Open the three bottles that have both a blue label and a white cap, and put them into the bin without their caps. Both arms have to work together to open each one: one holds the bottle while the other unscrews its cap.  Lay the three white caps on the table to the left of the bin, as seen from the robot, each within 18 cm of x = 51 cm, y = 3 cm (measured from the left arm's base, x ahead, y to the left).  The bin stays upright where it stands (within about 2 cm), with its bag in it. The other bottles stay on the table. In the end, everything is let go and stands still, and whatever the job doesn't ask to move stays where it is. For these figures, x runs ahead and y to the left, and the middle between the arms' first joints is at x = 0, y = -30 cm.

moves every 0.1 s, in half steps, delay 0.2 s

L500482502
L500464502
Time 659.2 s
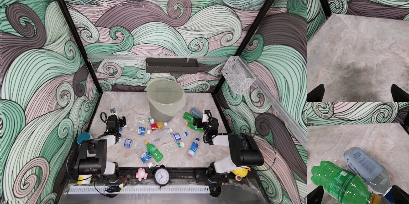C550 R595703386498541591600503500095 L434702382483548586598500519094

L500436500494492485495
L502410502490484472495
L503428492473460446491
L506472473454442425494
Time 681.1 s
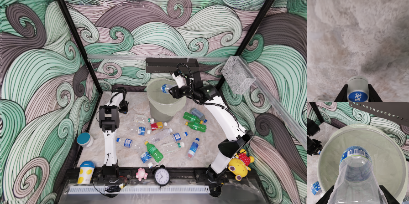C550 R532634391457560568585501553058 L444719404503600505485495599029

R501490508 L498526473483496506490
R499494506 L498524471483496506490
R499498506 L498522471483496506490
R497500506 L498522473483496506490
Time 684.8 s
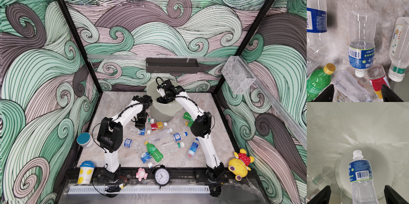C550 R519689410470588537584506554075 L483695360498600497513503599068

R513444496507500505500 L498494498
R519402497517502508500 L496494497
R526358489525504510500 L497494495
R535322483533508511500 L498494498
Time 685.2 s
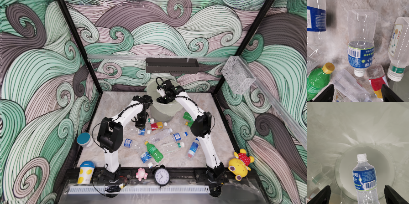C550 R519689410470588537584506555075 L483695361499600497512503599068

R542314472535510511500 L500494498
R549324466535512509500
R553342453535512511500
R552354447536510515500
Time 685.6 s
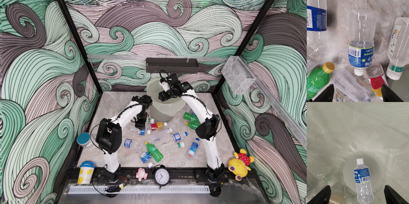C550 R522665407465579550584503554075 L483694360500600499511501599068

R548376442534506517500
R540382445537504521500
R527412465530504518500
R516440484520504513500
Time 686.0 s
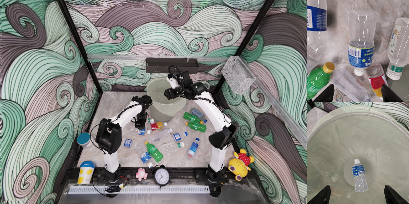C550 R530646397462569562585500552075 L483694360500600499511501599068

R505462505513504508500
R503486506505502505500
R505492505
R506494503
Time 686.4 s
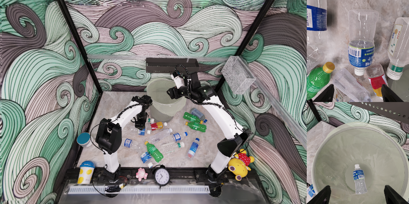C550 R532637394459560568585500552075 L483694360500600499511501599068

R506494503
R508494503
R506492501
R506492501
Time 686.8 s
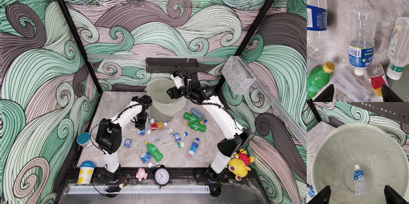C550 R532637394459560569585500552075 L483694360500600499511501599068

R504492499
R504492499
R503492496
R503492496
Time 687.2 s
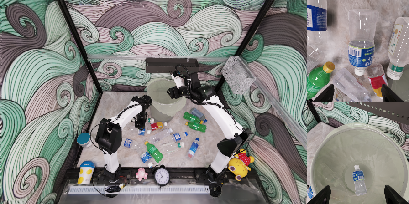C550 R532637394459560569586500551075 L483694360500600499511501599068

R501494496
hold
hold
hold
hold
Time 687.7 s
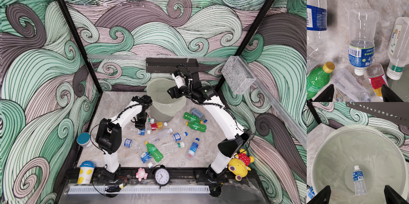C550 R532636394459559570586500551075 L483694360500600499511501599068

L499518506498502500516
L501538510500504500516
L500568516500504500508
L499592522500506500500
L501598524
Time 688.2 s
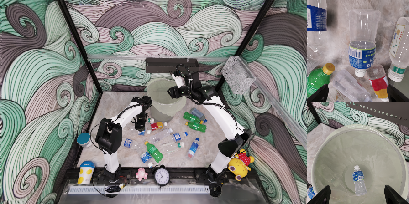C550 R532636394459559570586500551075 L483697360500600498511502599083

L502600527
L503588523
L503580521
L501564518
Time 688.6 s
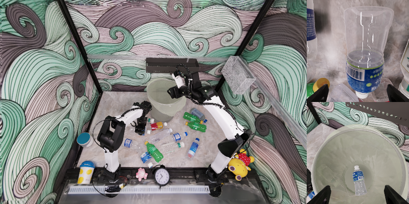C550 R532636394459559570586500551075 L482710359499600496513504599083

L502552516
L500534516
L500524512
L497518510
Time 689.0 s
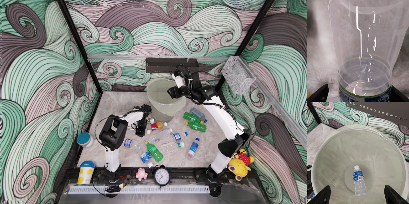C550 R532636394459559570586500551075 L482718360500600498514502599083

L495518505
L495518503
L494518503
L496516501
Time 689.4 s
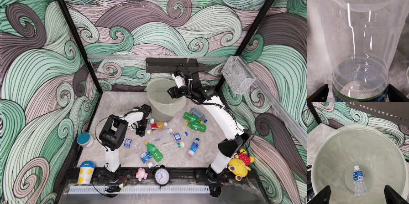C550 R532636394459559570586500551075 L483719361501600500514500599083

L498510502
hold
hold
hold
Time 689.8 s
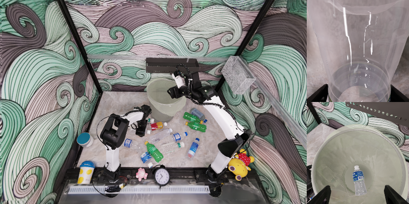C550 R532636394459559570586500551075 L482721361500600498514502599083

hold
L500500500500500500460
L500500500500500500460
L500500500500500500460
L500500500500500500460
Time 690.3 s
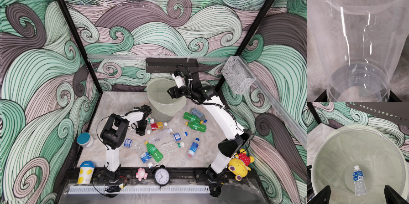C550 R532636394459559570586500551075 L482721362500600498514502599064

L500500500500500500460
L500500500500500500460
R508500487504502501500 L500480500
R518498474508502503500 L500460502
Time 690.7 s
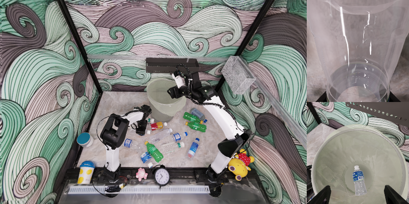C550 R532636394459559570586500551075 L482721362500600498514502599062

R541492437517502508500 L502416500500506500490
R559466407528502516500 L506376501502512498490
R571458385539498526500 L514366488502544498490
R569454382546494535500 L519372468500574500490
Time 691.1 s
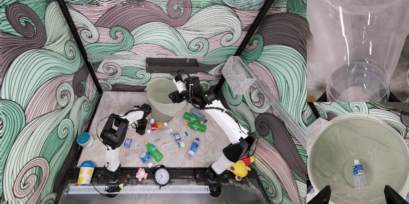C550 R537643387459561568586500551075 L483716362499600497515503599062

R553484392544478545500 L527402449498612502490
R537510406541462552500 L535426440495638503490
R516532411541442552500 L541436441498654502490
R499536407545424551500 L542434447500662500490
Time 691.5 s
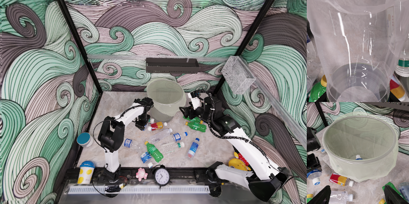C550 R550645366450542575584505554075 L486701361500600499548501588062

R475532402544410547506 L545430452503666496490
R462530394542402544506 L545430454503668496490
R433532402512396544510 L545430454503668494490
R416538409482394544507 L543432453503668494490
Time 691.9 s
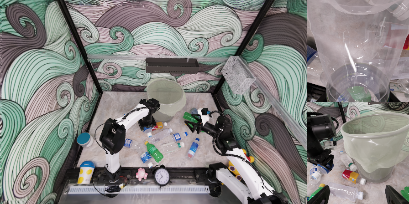C550 R555661354424518563565517574079 L493695354498600496596503529062

R411534431463406535500 L543432453503668494490
R420536438454418526500 L545432454503670494490
R450506453473444516500 L545434456503668494490
R474486468490466513500 L543440455503666496490
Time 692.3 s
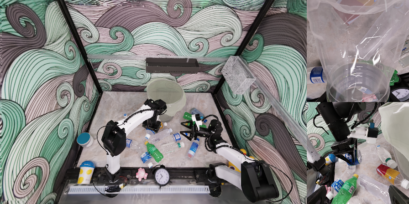C550 R544674345402506520521543588087 L501688347497600497586501450062

R491476481501482508500 L534452462500642498490
R495482489503490505500 L527462467500618500490
R497490494502492502500 L515478480500578500490
R497496495 L508486487500546500490
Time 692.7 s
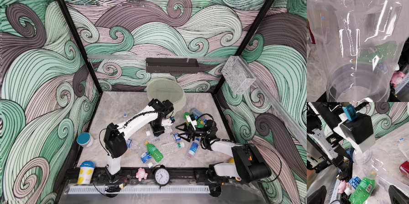C550 R539674340400501503503552586087 L507680341499600499528499404062

R496498497 L505488493502524498490
L506488497502514498490
L508488497503508496490
L508488497503506496490
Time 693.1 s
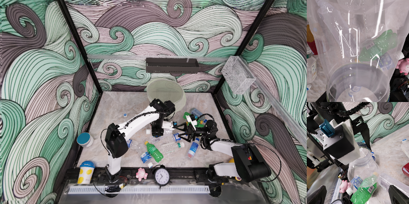C550 R539674339400500500500551586087 L508679340497600498505498400062

R500496502 L506490499
R500496502 L504492499
R500496502 L502494498
L502496498
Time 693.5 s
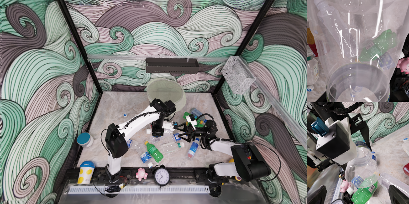C550 R539674339400500499500552586087 L508678340498600499501499400062

L500496500
L500496500
L500496500
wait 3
R488504502
R475510503
R451514503
R432516507
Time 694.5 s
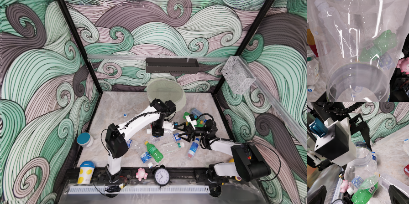C550 R538674339400500498498551586087 L509678340498600499501499400062

R434508511504508501500
R443502514506512501500
R469496520506514501500
R485496520506512503500
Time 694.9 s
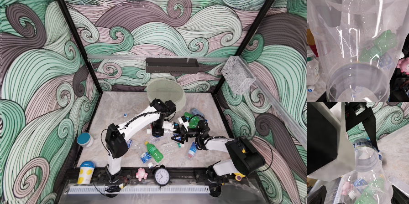C550 R527677337400501494495554584087 L509678340498600499501499400062

R496500518504510501500
R498502512504506501500
R499500508504506501500
R501500508
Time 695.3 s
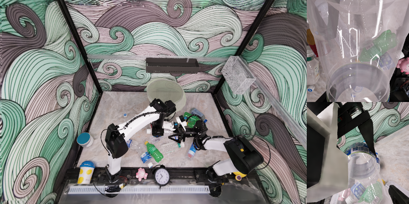C550 R524676338400501497498553585087 L509678340499600499501499400062

R499500506
hold
R500500502502500500460
R500500500502500500460
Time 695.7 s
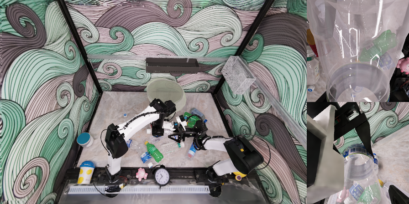C550 R524676339400501500500552585087 L509678340499600499501499400062

R500500498500498500460
R500500498500498500460
R500500498500498500460
R500500498500500500460
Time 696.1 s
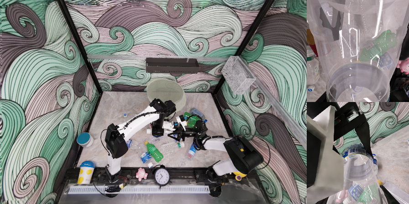C550 R524676339400501500500552586059 L509678340499600499501499400062

L500500500500500500534
L500500500500500500534
L500500500500500500529
hold
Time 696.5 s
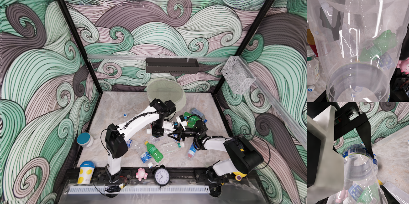C550 R524676339400501500500551586059 L509678340499600499501499400080

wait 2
R512498498 L488492500500498488500
R523494495 L476484501497498475500
R546488490 L460474498502500446495
R567486485 L453468504505500420495
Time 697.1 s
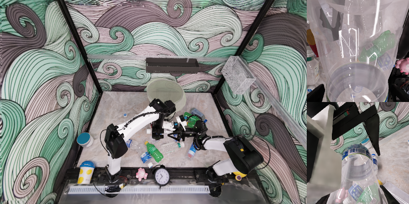C550 R524676339400501500500551586059 L508677339501600499501499400094

R565490481 L473478506518506400490
R552498477494494497490 L507482511532512387493
R529508478492492497490 L536492515546522385489
R517514482490494497490 L549488523556526385493
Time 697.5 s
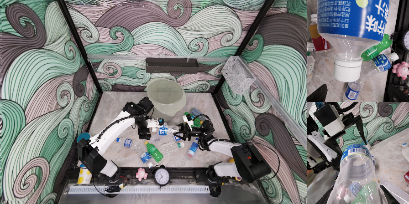C550 R533672339400499503502548588059 L495673336536593503509500400085

R508514487490496499490 L550478529568534390490
R507512491492498499490 L545466528577538398493
R507508495494498499490 L537456523581542410489
R506506497 L530452516583542423492
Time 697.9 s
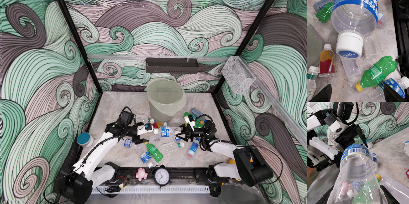C550 R535672337400500500500549587059 L496678336577562516509514401073

R505506497 L521450509585542437489
R503506496 L514454502584542445493
R500504498 L508460497581540457493
L503466490578536464500
